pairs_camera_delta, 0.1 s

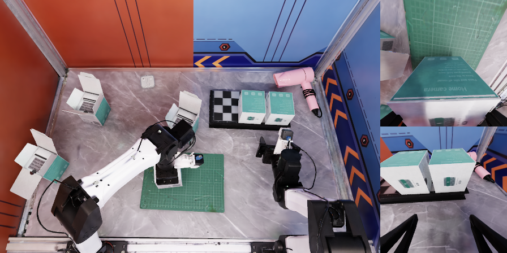R 314 56 949, 9 -63 77, 99 11 -3, 94. L -74 146 862, -1 45 89, 10 89 -45, 81. Camera 950, -1 -44 -90

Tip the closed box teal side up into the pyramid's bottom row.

R: position x=+0 y=+0 z=+0 rotation rx=+0.1 ry=+0.0 rz=+0.0 | L: position x=+1 y=-2 z=-3 rotation rx=+0.4 ry=+0.5 rz=-0.2 grip=-6
